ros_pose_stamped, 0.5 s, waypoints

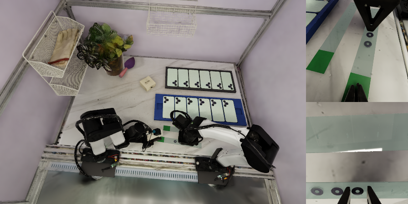R 110 -151 15, 0 0 -100, -9 -100 0, 21. L 118 -3 14, 16 -86 -49, -98 -18 -1, 3. Camera -158 34 919, 49 1 -87, 7 -100 2
right_pose: {position: {x: 0.1096, y: -0.1511, z: 0.0145}, orientation: {x: -0.999, y: 0.044, z: 0.001, w: 0.002}}
right_gripper: {position: 0.0210}
left_pose: {position: {x: 0.1176, y: -0.0029, z: 0.0137}, orientation: {x: 0.661, y: -0.556, z: 0.389, w: 0.321}}
left_gripper: {position: 0.0026}

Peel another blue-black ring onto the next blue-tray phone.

right_pose: {position: {x: 0.1096, y: -0.1511, z: 0.0145}, orientation: {x: -0.999, y: 0.043, z: 0.000, w: 0.003}}
right_gripper: {position: 0.0065}
left_pose: {position: {x: 0.1175, y: -0.0010, z: 0.0098}, orientation: {x: 0.664, y: -0.561, z: 0.376, w: 0.321}}
left_gripper: {position: 0.0037}
